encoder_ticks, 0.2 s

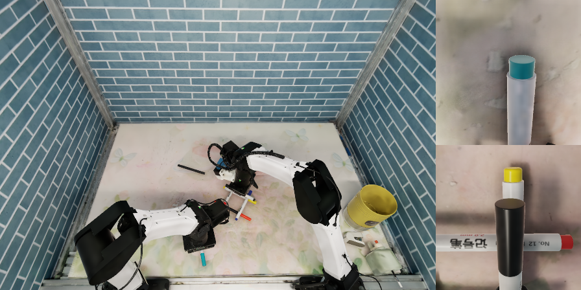R joints 38 127 100 -63 0 -21, 333 -40 39, 0 1 -100, 85 -52 -1, 11. L joints -54 92 45 -43 0 -66, 139 112 14, -1 0 -100, 21 -98 0, 39. Camera -117 61 880, 63 -2 -77, -1 -100 1
2484,3494,3186,1337,2050,1813,11,1438,3090,2556,1560,2048,1294,39

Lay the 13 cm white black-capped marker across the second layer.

2484,3494,3186,1337,2050,1813,24,1438,3091,2556,1560,2048,1294,4
